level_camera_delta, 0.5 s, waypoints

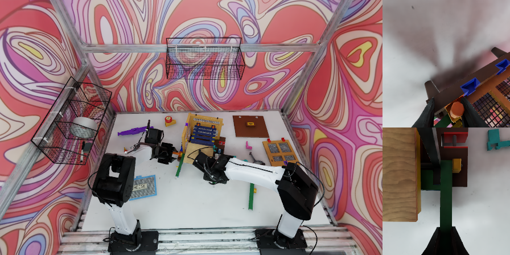R 109 826 379, 8 92 38, 98 1 -22, 14. L -90 847 504, 53 78 33, 19 -49 85, 30. Camera 905, 0 77 63, 100 1 0

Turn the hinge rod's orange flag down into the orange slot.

R500500500501500501486 L503496506504501497479
